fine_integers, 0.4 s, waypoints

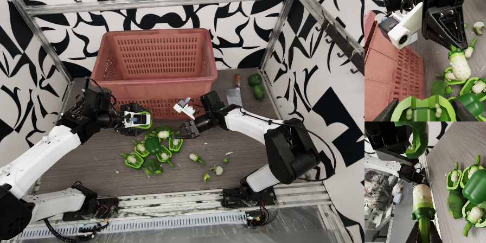R 198 -34 192, -22 93 -29, 61 -10 -79, 11. L 244 64 242, 28 -81 -52, -83 7 -56, 65. Camera -186 -45 841, 57 -3 -82, -7 -100 -2
19790,-3444,19242,-17117,-7632,-2607,1098,24362,6446,24169,14281,-20971,13830,6534

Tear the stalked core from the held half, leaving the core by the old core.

18432,-5451,16751,-18730,-9161,-3620,0,26513,7484,28967,16229,-20434,13165,6242
